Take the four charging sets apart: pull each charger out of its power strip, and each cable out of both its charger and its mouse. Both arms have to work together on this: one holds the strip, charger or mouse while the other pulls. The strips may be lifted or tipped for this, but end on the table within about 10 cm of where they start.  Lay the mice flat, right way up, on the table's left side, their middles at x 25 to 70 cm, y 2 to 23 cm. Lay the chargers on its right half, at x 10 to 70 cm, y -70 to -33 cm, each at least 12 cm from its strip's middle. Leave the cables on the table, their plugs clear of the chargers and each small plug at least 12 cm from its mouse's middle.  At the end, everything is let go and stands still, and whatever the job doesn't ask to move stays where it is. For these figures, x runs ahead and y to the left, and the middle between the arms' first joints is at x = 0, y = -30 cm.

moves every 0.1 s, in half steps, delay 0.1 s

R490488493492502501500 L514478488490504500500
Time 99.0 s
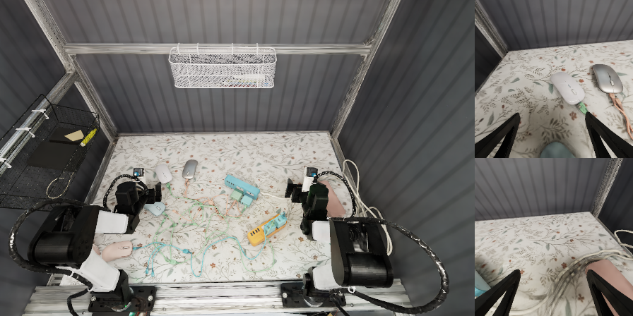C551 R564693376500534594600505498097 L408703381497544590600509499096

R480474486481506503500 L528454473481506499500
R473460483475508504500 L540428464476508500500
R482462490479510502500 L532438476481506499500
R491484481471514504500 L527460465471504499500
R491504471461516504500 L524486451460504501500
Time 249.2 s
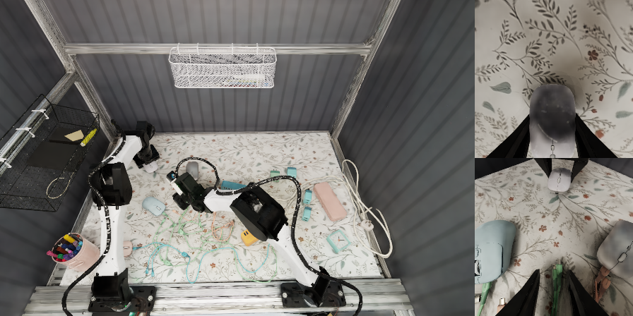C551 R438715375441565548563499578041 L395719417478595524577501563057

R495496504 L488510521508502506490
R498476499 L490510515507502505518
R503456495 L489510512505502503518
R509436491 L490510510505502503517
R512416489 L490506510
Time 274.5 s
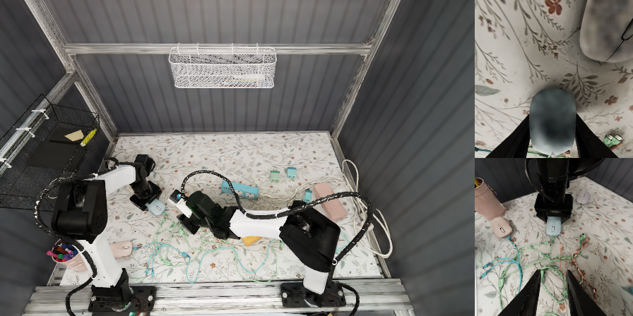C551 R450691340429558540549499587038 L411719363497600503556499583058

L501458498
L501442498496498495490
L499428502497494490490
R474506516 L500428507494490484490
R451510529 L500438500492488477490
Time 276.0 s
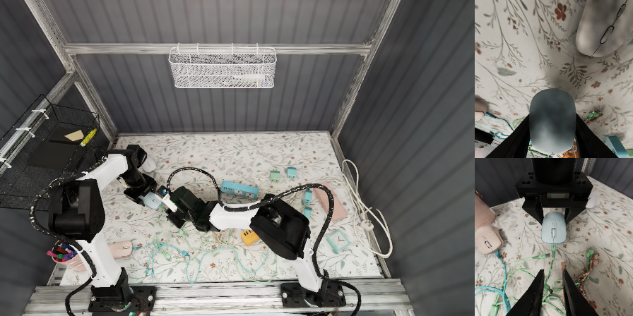C551 R436697348430559540549499587029 L411707363508600495550500586058

R479492512
R480494511
R484494509
R491494506
R495490504
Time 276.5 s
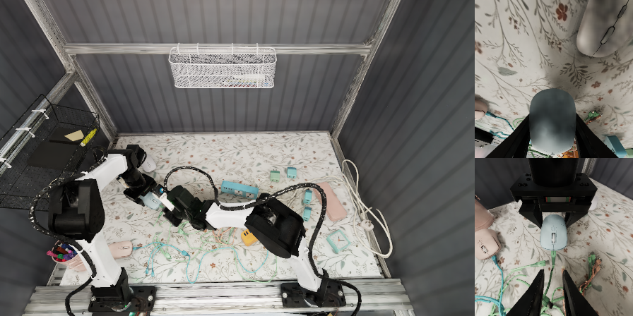C551 R433698350429558540549499587029 L411707363508600495550500587058

R495488504
R493488503
R493488503
R496490502
hold
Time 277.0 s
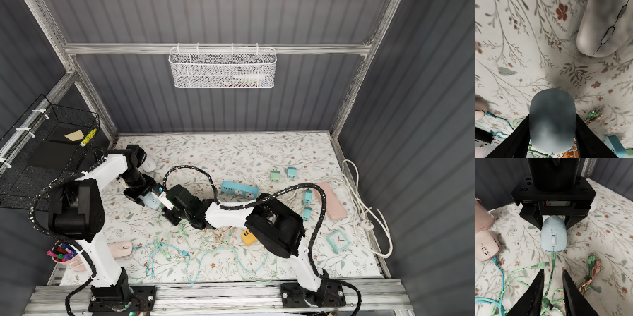C551 R432696350429557541549499587029 L411707363508600495550500587058

hold
hold
hold
hold
hold
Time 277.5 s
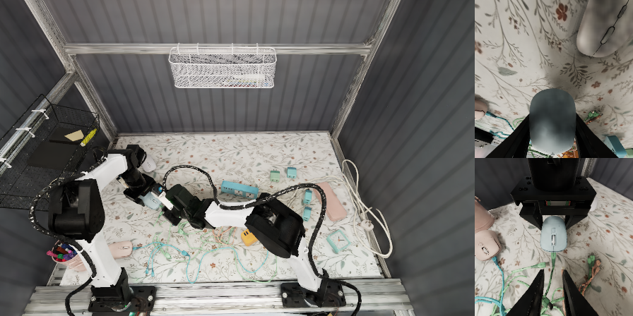C551 R433696350430558540549499587029 L411707363508600495550500587058

R480516511498500499500
R461534521498502496500
R457544523
R471550517496502495500 L500500500
R493534507
R498512503
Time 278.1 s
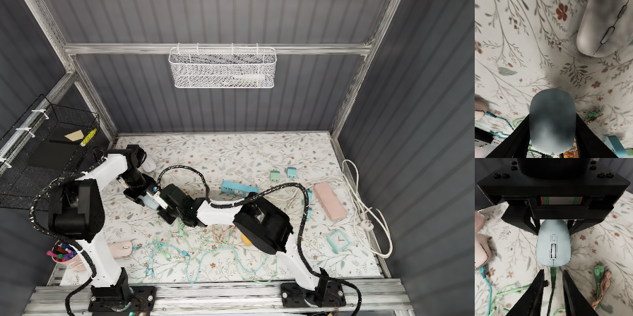C551 R426703354431560540549499587029 L411707363508600495550500587058

hold
hold
hold
hold
hold
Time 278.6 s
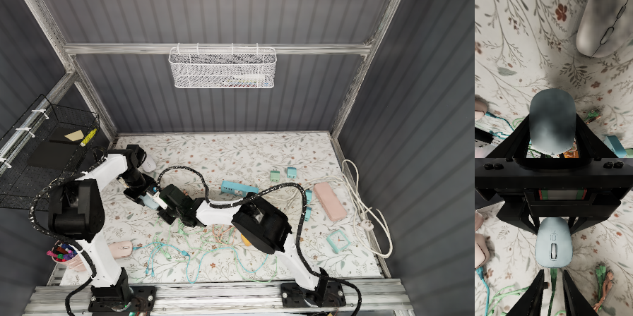C551 R426703354431560540550499587028 L411707363508600495550500587058

hold
hold
hold
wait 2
R500500500500500500471
R500500500500500500471
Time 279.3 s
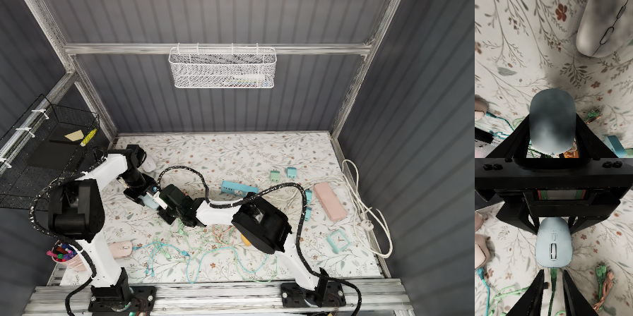C551 R426703354431560540550500587012 L411707363508600496550500587058

R500500500500500500489
R500500500500500500492
R512506494500500497492 L494500505503498502490
R522512486497500493492 L486498512505498506490
R534518480495500489492 L480498518509498509490
R543524474494500488492 L474498523510496510490
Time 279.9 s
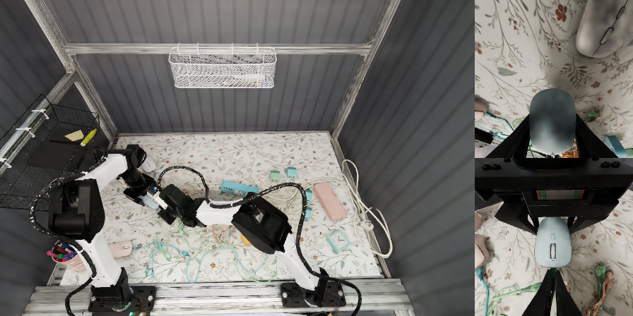C551 R426703354430559540550500587009 L411707363508600496550500587058

R544524475493500485492 L474498523510496510490
R548530473491500481492 L468498524511496512490
R549532471489498480492 L462498530513496516490
R553536469489498478492 L457498533515496518490
R555538467489498478492 L455498537515496520490
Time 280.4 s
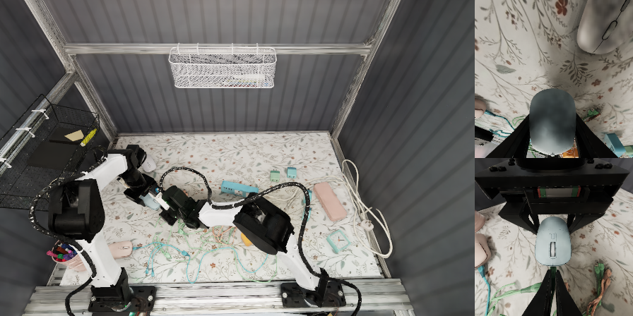C551 R429703353430559541550500587009 L411707363509600495550500587058

R548536470490500479492 L455496537516496519490
R529510483495500489492 L468496529511498515490
R513486492 L476496524510498514490
R506478495 L479494520509498511490
R506476495 L481496516506498509490
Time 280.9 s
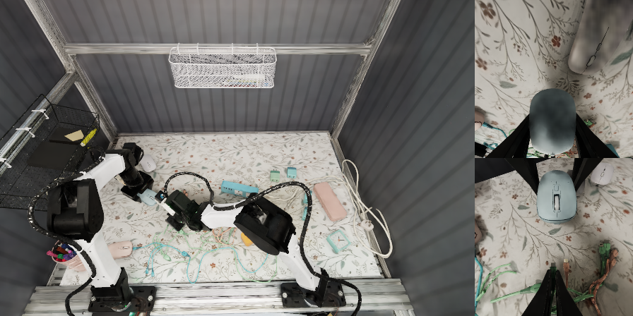C551 R434711349437568537550499587009 L406707368501600503548497588058

R506476495 L486496512504498508490
R505478496 L489496509503500507490
R502482497 L489496509504500505490
R501490498 L490496510504500505490
L491496509
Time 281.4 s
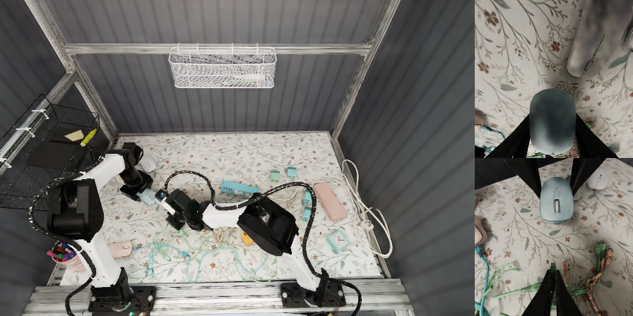C551 R435708349436567537550499587009 L405707368500600504548497588058

R501504498 L493496507
L497498505
hold
hold
hold
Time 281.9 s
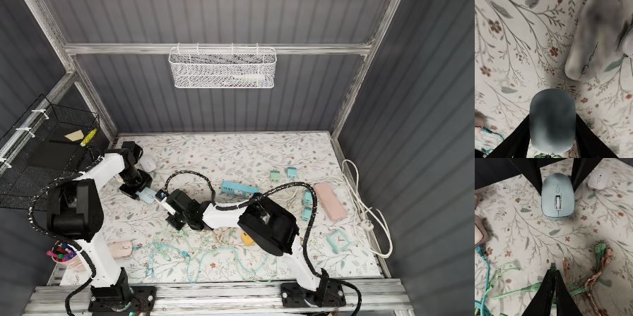C551 R435708349436567537550499587009 L404707369498600505548496588058

hold
R509506494502500501492 L471504492499512504490
R520510489502500504492 L443506484499522509490
R524508487503500507492 L429508480498528510490
R516500491506500512492 L440530475498526510490
R508492496509500516492 L458548476499526509490
R499500502507500515492 L481554485499522504490
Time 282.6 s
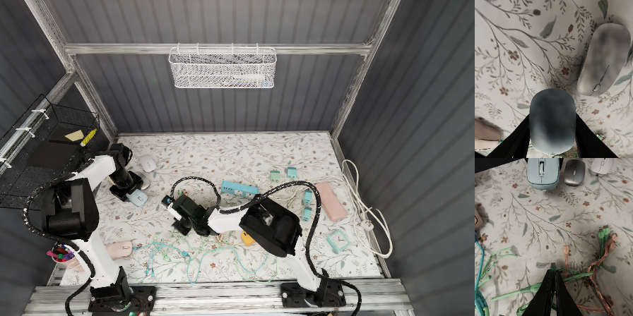C551 R441713345437568537550499587009 L393711367494600505556500583058

R492510504506500512492 L492552494500516503490
R487504508505500511534 L498546503503510502490
R488506506504500508534 L501550498502506501490
R492510504502500504525 L502538494
R496516502 L503524492
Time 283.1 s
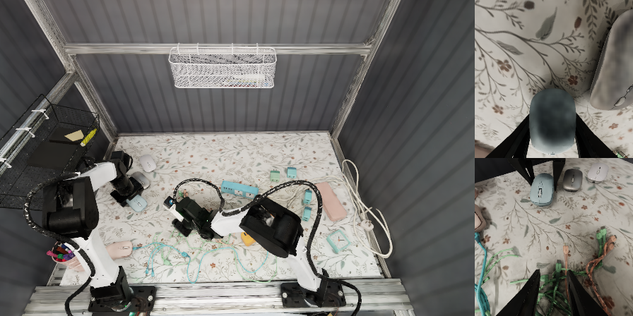C551 R441712346434564539550500587041 L392718367493600507561499579058

R497518500 L503514492497504500517
R499518502 L502516490496502499517
R505496496 L502516490496502499516
R513472492 L504516488
R520448489 L502514487
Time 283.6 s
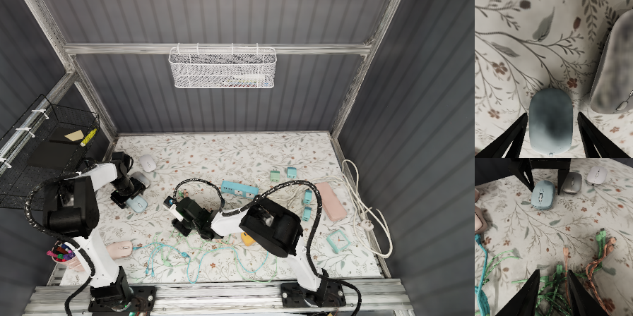C551 R441713346433564539550500587041 L392718368493599507561498579074

R521422488 L504510488
R516410487 L504476491
R516418484 L506442492
R517436483 L507412490
R516460484 L507412497
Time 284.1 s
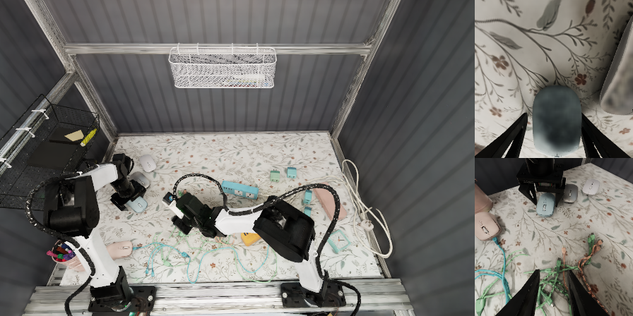C551 R443701344432563539549499587041 L392718365494600503561501579074

R514464480500500503500 L509412477508490506500
R510460475503498510500 L512424448508478510500
R509464480505498511500 L511444446504478508500
R499456480507496517500 L513458433503470510505
R494452481510496524500 L510474426504462512505
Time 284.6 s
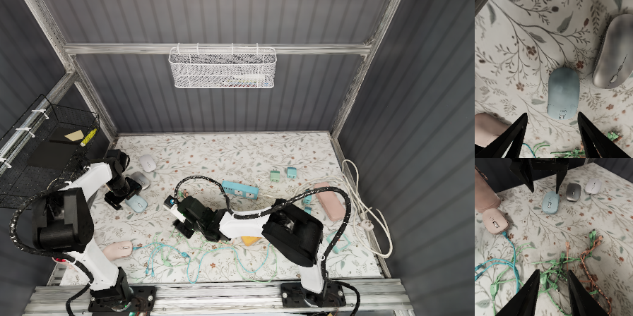C551 R445699339431562538548499588041 L393706359489599507555501583076

R493454483508496523500 L510482429504464512500
R490452476512494525500 L510476429508462513500
R486446475512494528500 L508472430511458515500
R489448478510494527500 L505478437508462513500
R486448475512494528500 L505476433509458516505
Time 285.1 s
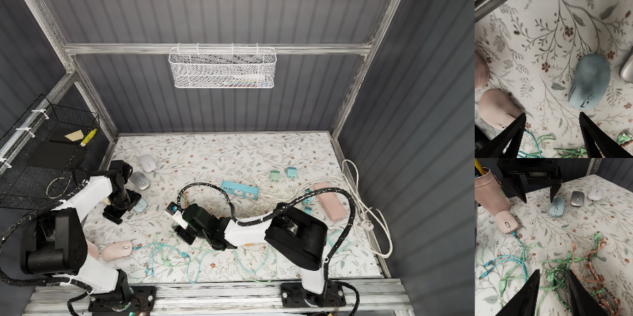C551 R445698333425555537544500590041 L395705344481598504537503593079

R486446475513494531500 L504480425509456516505
R486448478510494527500 L504484427505460513500
R487448476512494528496 L502480423505460513500
R487444481512494528500 L502480428507460515500
R489448478513494526500 L504484425504462515500
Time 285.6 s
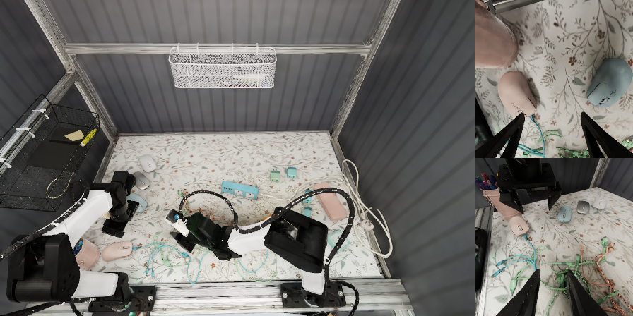C551 R444697327418545536541500591038 L397703332472596503517501598083

R490450486510496521500 L501484442502470511500
R490450490510498521500 L498486450502472511506
R493456493509498519500 L496488453500474510506
R496460492507498517500 L498488450500476510500
R496464492507498515500 L498486454501480508500
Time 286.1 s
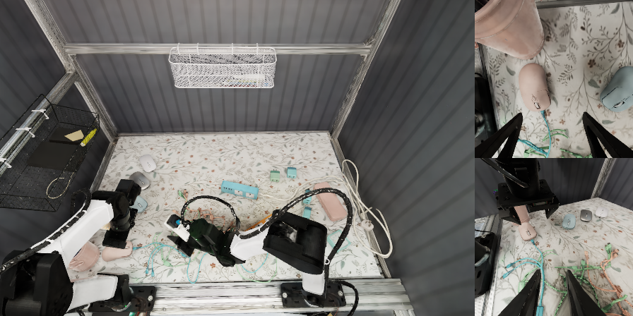C551 R443694324414537535538501592038 L398702324467594501503500600089

R495466494508498513500 L499488460500482507500
R495468494506498512500 L498490462500484507500
R496472495506498512500 L498490464500484507500
R499474494506498509500 L496490463498486506500
R498476496506498509500 L497490466498486506500
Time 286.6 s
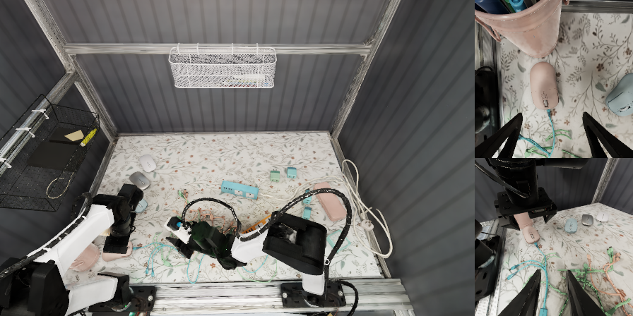C551 R443693322412533535537501593038 L399701321465594499496499600089

R498478496504500508500 L495490472499490504500
R497478498505500506500 L497492476499494504500
R497482500504500505500 L497492481498496503500
R499484502 L495492482
R499484504 L495492482
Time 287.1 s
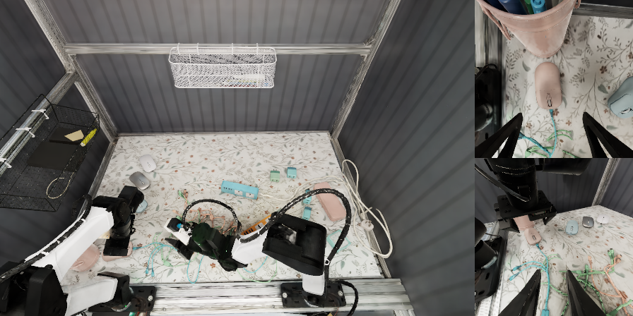C551 R442692322411530535537501593038 L399701319464593499493498600089

R500486503 L495492482
R500486503 L498492486
R500488503 L497494490
R500490503 L499496494
R500490503
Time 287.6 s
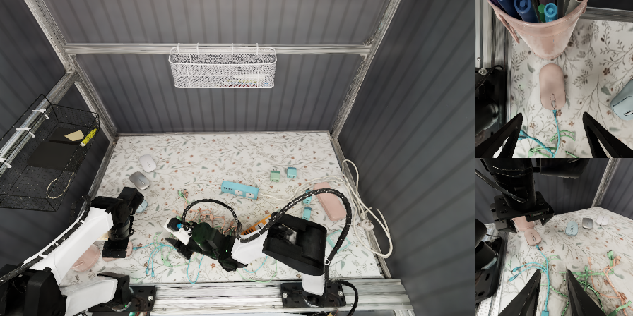C551 R442691322411529535536500593038 L398700317463593497492500600089

R500494503
hold
L500500503
L502500504
L502500504
L499500504
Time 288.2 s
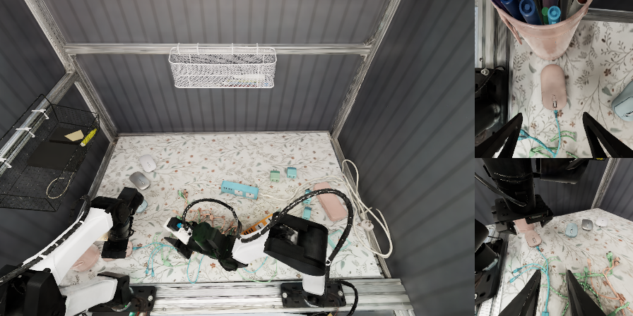C551 R442690322411529535536500593038 L398700316462593496492500600089

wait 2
L502500504
L498530503501500508494
L495558504500498517494
L492564501499498519500
L491562506502496518500
L491556513509494519500
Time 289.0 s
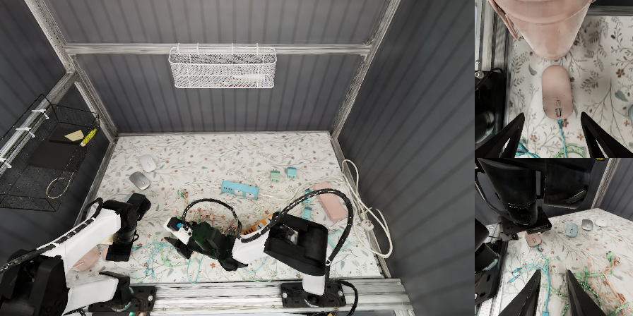C551 R442690322411529535536500593038 L397707315456590493493504600083

L492552511507496515500
L491548509506496512495
L493536510508496506500
L494532508508496503500
L497522505
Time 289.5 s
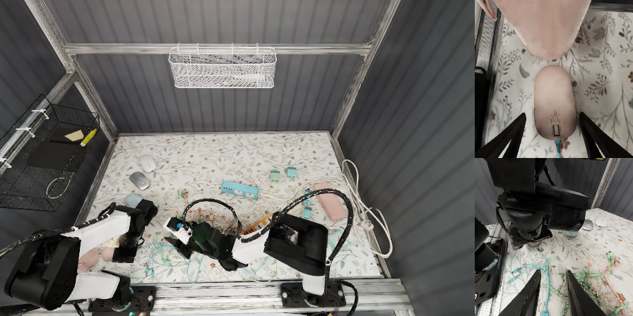C551 R442690322411529535536500593038 L396716316450586495491501600079

L498514503
L497508500
L498506496
L497506493
L497506493
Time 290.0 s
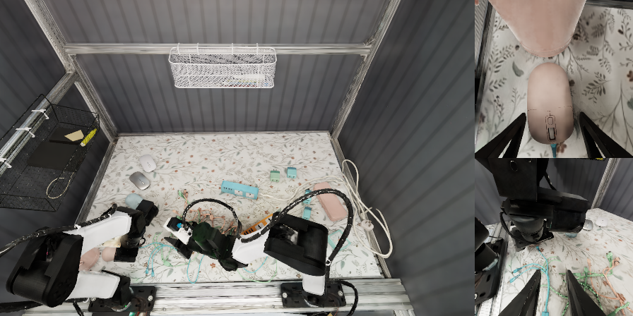C551 R442690322411529535536500593038 L396718317450586497491499600079

L496506492
L496504495
L500502497499500502460
L500500500500500500460
L500500500500500500460
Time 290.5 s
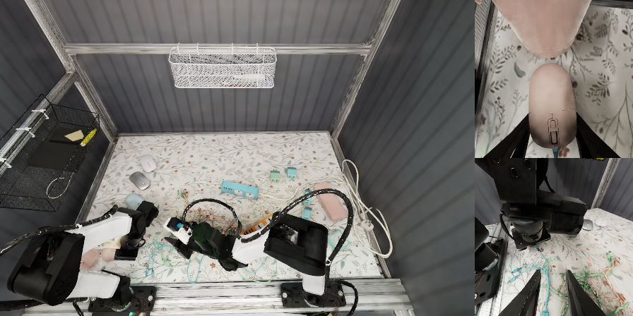C551 R442690322411529535536500593038 L396718316449586496490499600058

L500500500498500499460
L500500500498502499460
L500500500498502499460
L506474502500500486490
L511448505502500472490
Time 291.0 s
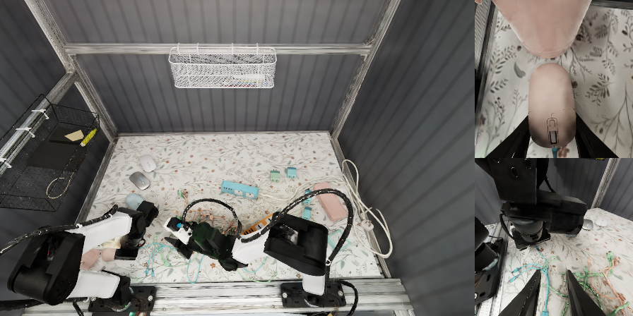C551 R442690322411529535536500593038 L396718316449586496490499600058

L520438514501510464490
L527440521499522460490
R477482508 L531462519491532464490
R457462516 L532474517487534466490
R447454519 L531478519492532470490
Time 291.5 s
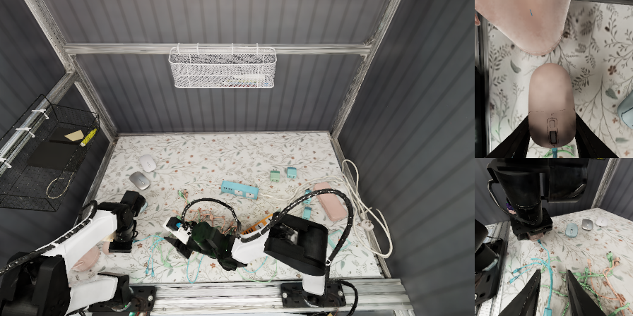C551 R440686323410528535536500593038 L398709321467594500497499600058

R446460521 L529476525495532469490
R447480519499500492500 L529476528495532469490
R453498518496500488500 L528476529497530473490
R446518521496500488495 L532474535497532469490
R446538521495500487495 L532474535499534467490
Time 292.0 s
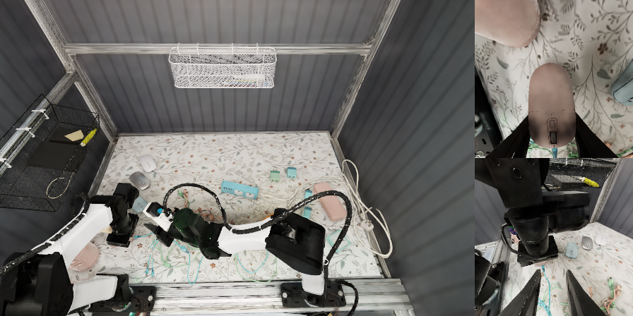C551 R428672327409522536537500593036 L402706325482598501514502599058

R456546518495500487500 L528476529499528473490
R468558514496500488494 L528476529499528473490
R475560512497500490494 L528478527499526473490
R475558512497500493500 L527476528501524474490
R478552511499500494500 L523478526503520478490
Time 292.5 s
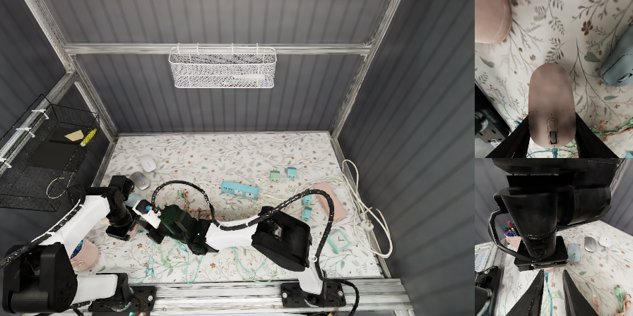C551 R421678329410527535537500593028 L405704330495600500528502596058

R487536508 L524478524502520480490
R491520506 L521478522502518480490
R493512507 L520478524502516480490
R493510507 L520478524504516481490
R494512505 L520478524504516481490
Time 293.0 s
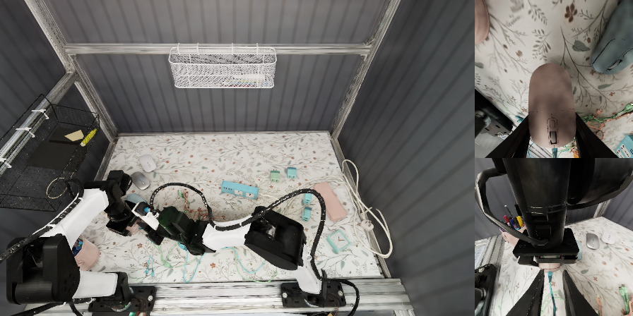C551 R420681330411529535537500593028 L407702332503600499536500593058

R494512505 L520480521504514483490
R495514504 L515482518505510486490
R497510505 L512484514505506489490
R499504502 L509486511504504491490
L509486511504502491490
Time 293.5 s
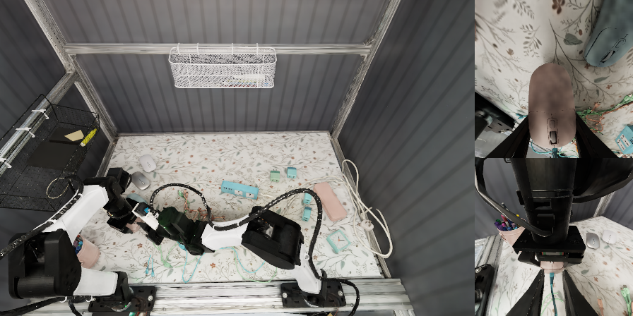C551 R419683331411529535537499593028 L409701333508600498542499591058

L506486512505502493490
L508484513505502493490
L506488512505502493490
L505492506
hold
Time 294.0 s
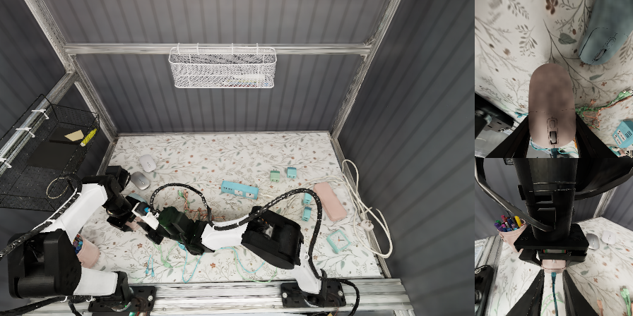C551 R419682331411528536537499593028 L410700335510599499542496590058

hold
hold
hold
hold
R494520501
R489540505500500503500
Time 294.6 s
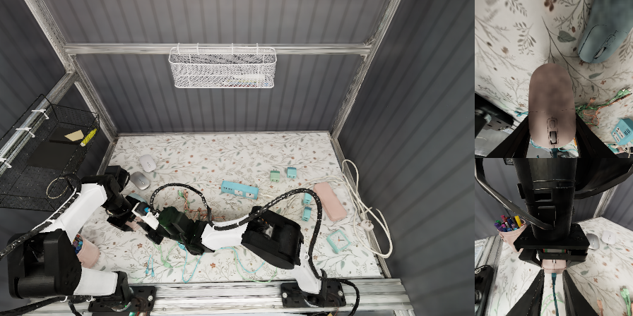C551 R419682331411528536537499593028 L410699335512599499543496590058

R485552507
R488554506
R491540506
R491526506503500507500
R494512505503500507500
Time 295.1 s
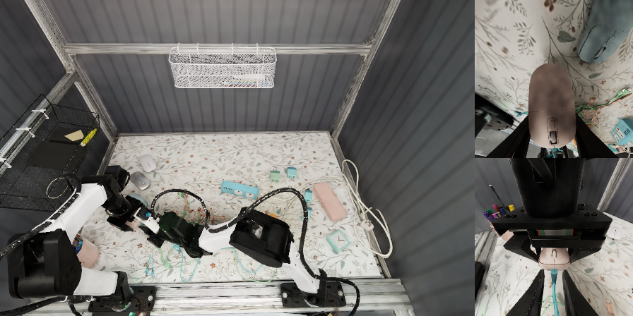C551 R417692331411528536537499593028 L410699335512599499543496590058

R497506505
hold
R500496503
R499500502
hold
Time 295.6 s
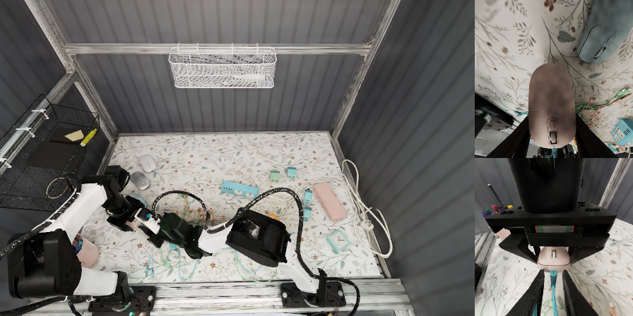C551 R416693332410526536537499593028 L410699335512599499543496590058

R500504500
R500506500
R500504500
hold
hold
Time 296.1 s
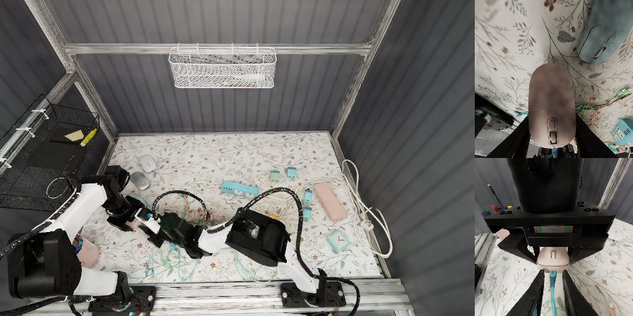C551 R416693332410525536537499593028 L410699335512599499543496590058

hold
R501502498498500499472
R500502500498500499472
R500502500498500499488
R500502500498500499492
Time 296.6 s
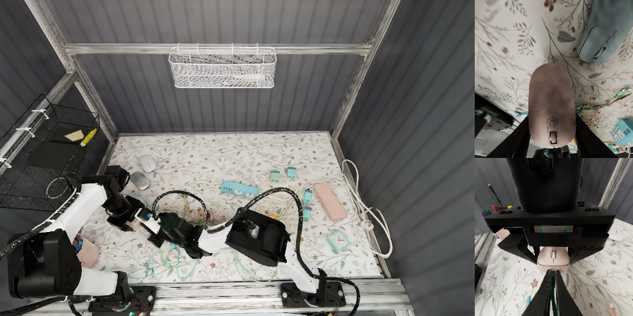C551 R416693332410525536537499593009 L410699335512599499543496590058

R505486496500500503492 L492502504501498506490
R511470495501500506492 L484502509503498510490
R511472495 L486502510504498508490
R513460495501500508492 L479504512505498511490
R517450493503500510492 L475504514505498513490
R519444491505500511492 L471506517507498515490
R517444493503500510492 L471506517507496515490
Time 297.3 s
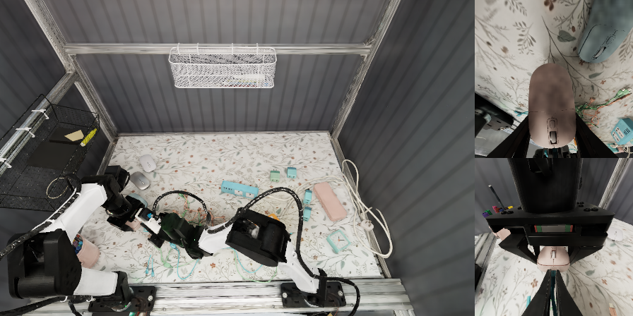C551 R417693332410525536537499593009 L410699335512599499542496590058

R516440494504500512492 L465506519506496519490
R515434493505500513492 L462506520507496522490
R516430494504500515492 L458508522508496523490
R516424494506500516492 L454508524509496526490
R516420494506500516492 L453508526510496527490
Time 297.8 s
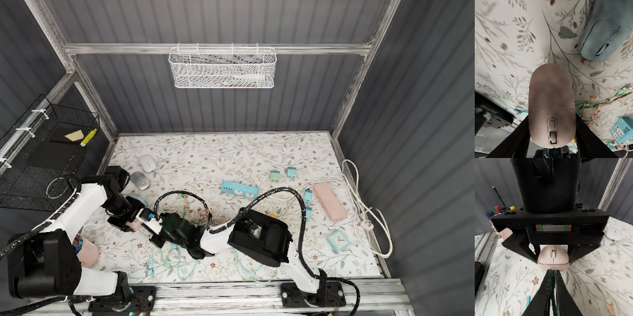C551 R418691331410524536537500593009 L409699336510600501542495591058

R512430494504500515492 L467506519506498519490
R512448494505500511492 L479506512504498512490
R512462494503500507492 L484506509503498510490
R512468494503500507492 L487504508503498507490
R509466494503500507492 L488504506504498505490
